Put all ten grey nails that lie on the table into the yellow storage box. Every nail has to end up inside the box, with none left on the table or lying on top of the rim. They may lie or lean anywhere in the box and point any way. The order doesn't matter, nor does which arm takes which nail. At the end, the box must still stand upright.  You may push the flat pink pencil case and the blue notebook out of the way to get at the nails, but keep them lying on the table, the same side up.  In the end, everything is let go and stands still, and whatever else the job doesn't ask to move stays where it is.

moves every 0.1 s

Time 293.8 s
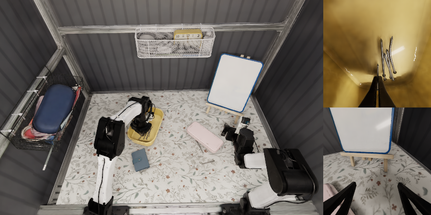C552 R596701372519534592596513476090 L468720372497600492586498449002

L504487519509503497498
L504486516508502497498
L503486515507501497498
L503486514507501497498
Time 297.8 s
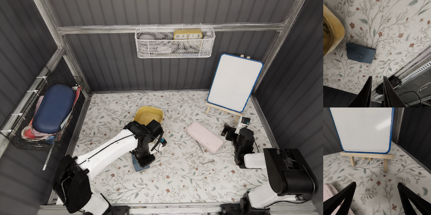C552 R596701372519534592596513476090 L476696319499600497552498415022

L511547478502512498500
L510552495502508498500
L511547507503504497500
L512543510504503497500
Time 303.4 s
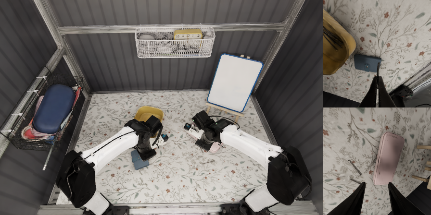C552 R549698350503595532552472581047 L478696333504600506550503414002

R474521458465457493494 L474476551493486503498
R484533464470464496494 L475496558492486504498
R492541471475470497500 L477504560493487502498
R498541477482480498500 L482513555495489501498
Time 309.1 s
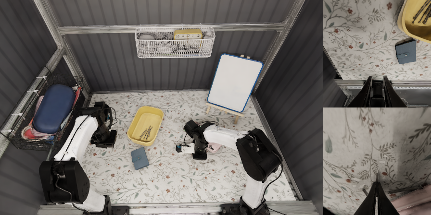C552 R544721338501600495512505599002 L434689339500600499600499497023

R497451507503501501499 L498500495
R491448515507501504499 L498499495
R491450516509501505499 L498499495
R492459515510501506499 L498499496
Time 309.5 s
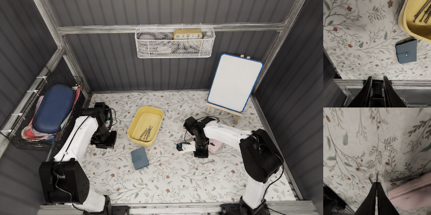C552 R544715337504599491512509599002 L434689338500600498600499498023

R492467515510501506499 L498498498
R490472516510501506499 L499499499
R489474518511501506499 L499500501
R488474519511501507499
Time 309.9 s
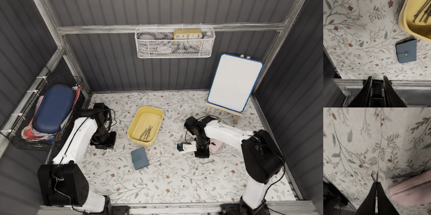C552 R545712336505599489512510599002 L434689337500600499600500499023

R488475520512501507499
R489477518511501506499
R492485512508500504499
R496494508504501502499
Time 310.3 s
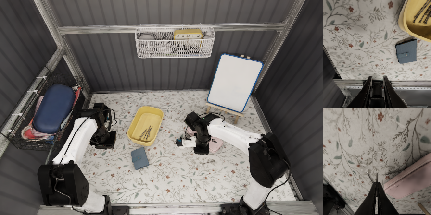C552 R543706340499600498512502599002 L434689338500600500600500499023

R499501505
R499502503
R499502502
R500502502
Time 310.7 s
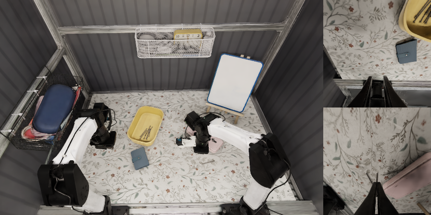C552 R542706341499600499513501599002 L434689338500600500600500499023

R500502501
hold
R500502500
R501502500
R501502499
R501503499
R500503499
R500502499
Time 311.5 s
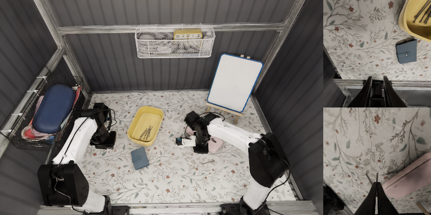C552 R542706341499600499513501599002 L434689338500600500600500499023

hold
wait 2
R496495502503501503499
R492490504505502505499
R473482515509504510499
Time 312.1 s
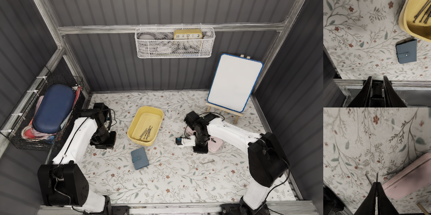C552 R542706342499600500514500599002 L434689338500600500600500499023

R454474525512506514499
R434467535515506518499
R423469539514507520499
R421476539512507520499
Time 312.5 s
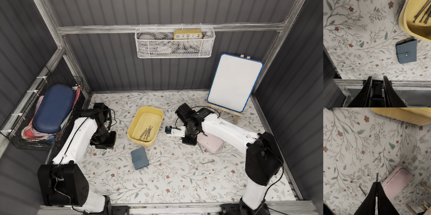C552 R524696353484597517520486597002 L434689338500600500600500499023

R422479538510508520499
R421477539511508520499
R419473541512507522499
R419471541512507522499
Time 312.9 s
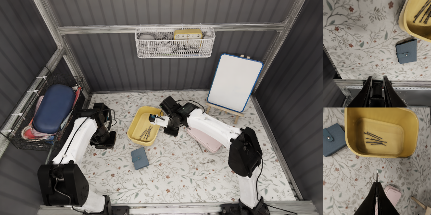C552 R501690366470591530529479593002 L434689338500600500600500499023

R420472541512506522499
R423481539510506520499
R427491537508506518499
R443512528504506512499
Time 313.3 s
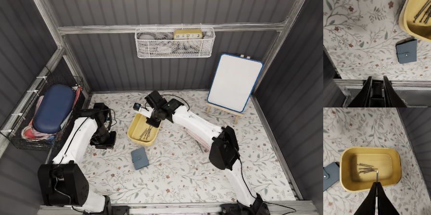C552 R478686380456580540538476589002 L434689338500600500600500499023

R459530520500505506499
R477540510496504501499
R487540506496503499499
R494539501495503497499
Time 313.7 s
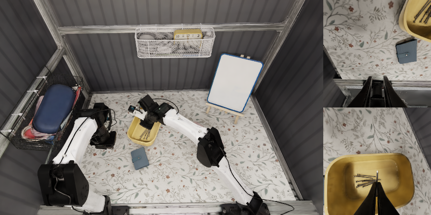C552 R472700383458582538541480589002 L434689338500600500600500499023

R495536500495502497499
R495534501496502497499
R495534500496501496499
R496526499497501497499
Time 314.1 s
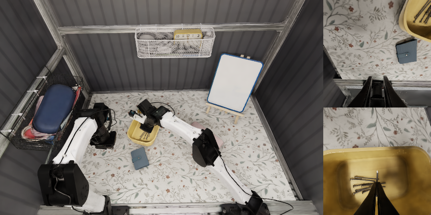C552 R472711383462586534541483589002 L434689338500600500600500499023

R496518499
R497508498
R496503499
R496503499
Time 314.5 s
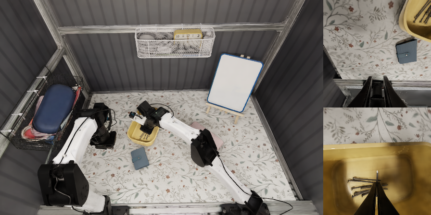C552 R472714383464587533541483590002 L434689338500600500600500499023

R496502499
R495501500
R495501500
R495499500
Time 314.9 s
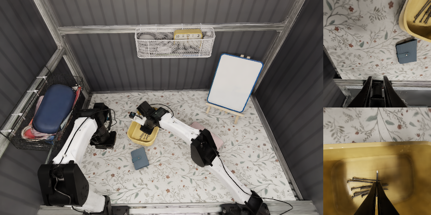C552 R472714383464587533542483589002 L434689338500600500600500499023

R496500499
R497500499
R498498500
R499496502
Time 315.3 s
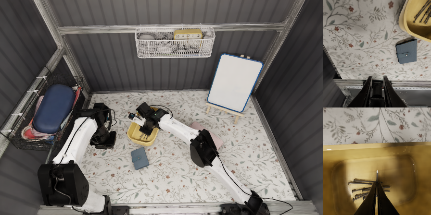C552 R471715383464587533541483589002 L434689338500600500600500499023

R500496502
R500496502
R500496502500500500527
R500495502500500500527
R500491501500500501519
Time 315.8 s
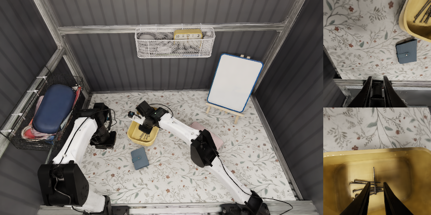C552 R470712384462585535542482589027 L434689338500600500600500499023

R503495499500499499500
R505484497501498499500
R505468497503497501500
R511450493505496501500
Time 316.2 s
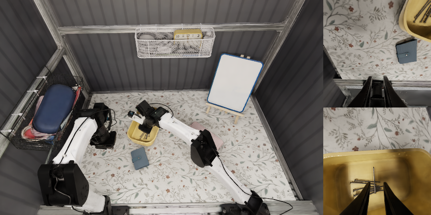C552 R470711383462586535541482589027 L434689338500600500600500499023

R518432490507494502500
R535430481506491499500
R549436475505489496500
R561460468502488492500
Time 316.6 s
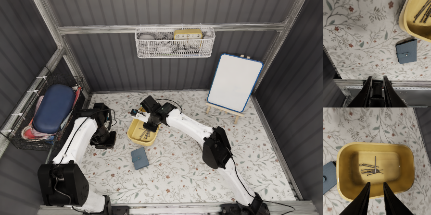C552 R480694375462586534534478592027 L434689338500600500600500499023

R569480467500487489500
R572494465497487487500
R571498463496486487500
R571497460495485487500
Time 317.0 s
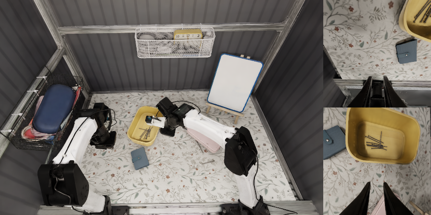C552 R500693366471591529523478595027 L434689338500600500600500499023

R572496456494484487500
R573496455493483488500
R574498453491483488500
R575501452490483487500
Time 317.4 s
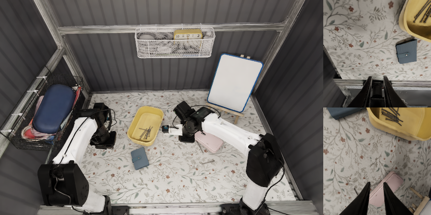C552 R525692353481596520508481598027 L434689338500600500600500499023

R575502450489483487500
R573506449488482487500
R572509449487482487500
R560522455488483489500
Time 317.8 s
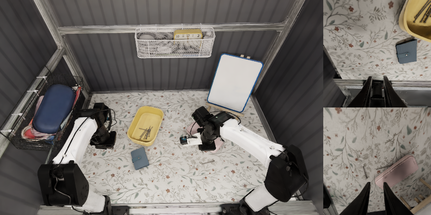C552 R546694340491599510494490599027 L434689338500600500600500499023

R550535461488484490500
R531545473491487492500
R516547485494489495500
R505541495498492498500
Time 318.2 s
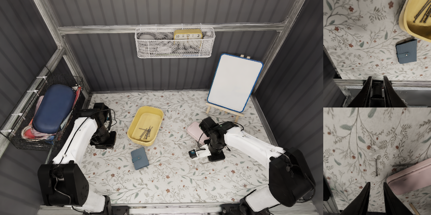C552 R555707332498600500483499599027 L434689338500600500600500499023

R502540499498495499500
R502533498499496499500
R502528498
R503523497
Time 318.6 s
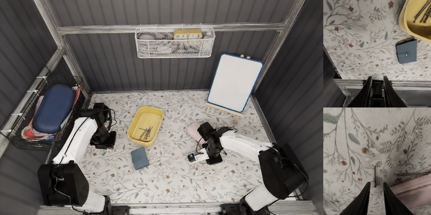C552 R555716333499600501481499598027 L434689338500600500600500499023

R504521496
R504517494497499499500
R505514492497499499500
R505510492496499499500
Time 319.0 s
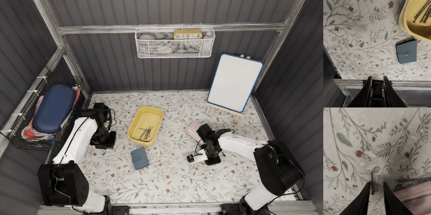C552 R554721334498600503480497598027 L434689338500600500600500499023

R506508490496499499500
R506506490495498498500
R507506489495498498500
R507505488495499498500
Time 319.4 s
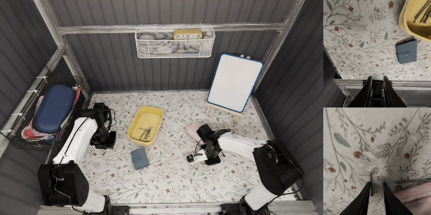C552 R554721335498600503480496598027 L434689338500600500600500499023

R507505488495499498500
R506504489495499498500
R506504490496499499500
R506504490496499499500
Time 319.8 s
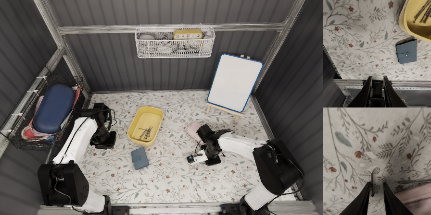C552 R554722334498600503479497598027 L434689338500600500600500499023

R506504490496500498500
R506504491496500498500
R506504490496500498500
R506504490496500498500
R506504490496500498500
R506504491496500498500
R506504490496500498500
R506504490496500498500
R506503490496500498500
R506501491496500498500
R506502490496500498472
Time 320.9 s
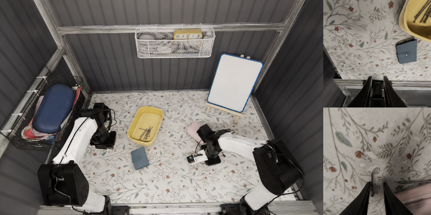C552 R555722334498600502479498598019 L434689338500600500600500499023

R506502490496500498472
R504501493497500499490
R503501495
R503501496
R503501495
R503495496
R503488496
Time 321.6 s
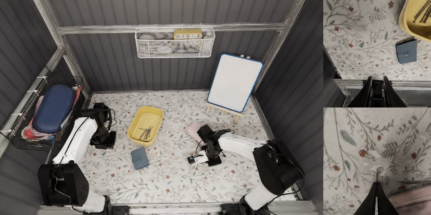C552 R555722333498600500479499598002 L434689338500600500600500499023

R503471496
R500454499
R497446504503500501499
R496449505504500502499
